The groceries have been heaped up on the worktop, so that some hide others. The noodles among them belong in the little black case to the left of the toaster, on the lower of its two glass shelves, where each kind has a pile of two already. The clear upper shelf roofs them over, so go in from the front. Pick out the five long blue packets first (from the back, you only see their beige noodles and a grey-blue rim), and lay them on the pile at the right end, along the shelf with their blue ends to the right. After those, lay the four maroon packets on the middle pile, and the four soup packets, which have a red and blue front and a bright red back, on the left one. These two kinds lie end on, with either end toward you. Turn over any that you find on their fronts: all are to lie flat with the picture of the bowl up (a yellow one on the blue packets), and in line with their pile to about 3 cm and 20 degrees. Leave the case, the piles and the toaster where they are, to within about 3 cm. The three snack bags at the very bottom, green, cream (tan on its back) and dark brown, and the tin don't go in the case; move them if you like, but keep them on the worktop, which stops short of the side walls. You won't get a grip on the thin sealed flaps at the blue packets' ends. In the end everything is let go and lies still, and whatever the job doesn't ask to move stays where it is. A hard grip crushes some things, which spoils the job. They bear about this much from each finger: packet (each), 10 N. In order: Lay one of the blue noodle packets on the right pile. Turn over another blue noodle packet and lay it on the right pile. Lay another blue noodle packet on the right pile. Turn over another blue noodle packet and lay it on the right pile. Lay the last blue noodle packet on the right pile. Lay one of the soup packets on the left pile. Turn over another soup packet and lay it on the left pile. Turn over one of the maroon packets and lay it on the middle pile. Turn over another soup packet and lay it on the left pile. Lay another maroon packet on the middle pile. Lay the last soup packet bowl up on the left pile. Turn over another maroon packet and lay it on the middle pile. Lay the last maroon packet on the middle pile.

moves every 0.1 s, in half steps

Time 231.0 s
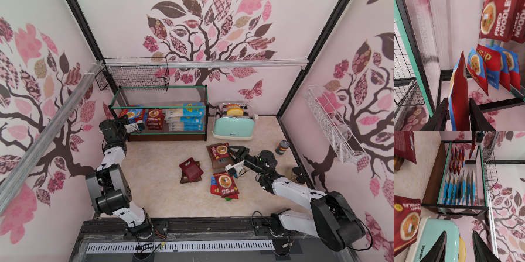C550 R535671362423509564492400505037 L399656405495518598499598482028

L496506504
L499504501
hold
hold
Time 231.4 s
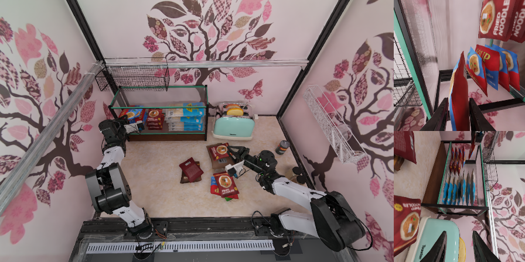C550 R535671362423509564492400505037 L399657405496519598500598481028

hold
hold
hold
L499504531504498502500
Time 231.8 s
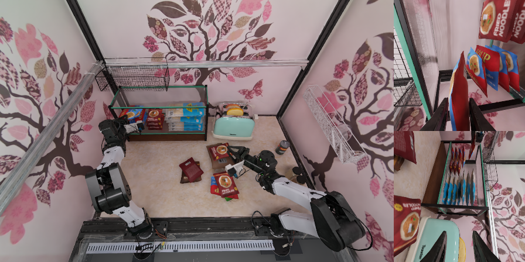C550 R535671362423509564492400505037 L399657406496519598501598481028

L497506561508496503500
L498508585513496505500
L501502565513496505500
L507498557510498504500
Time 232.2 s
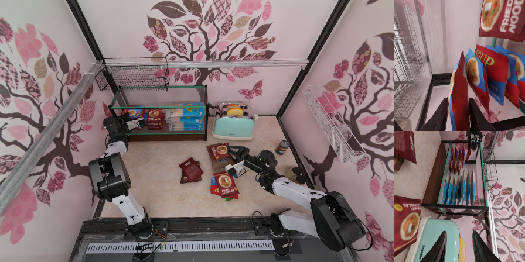C550 R535671362423509564492400505037 L397662416495518598501598482028

L505490548508498503500
L505496551506498503500
L507508545
L509512536501498501500
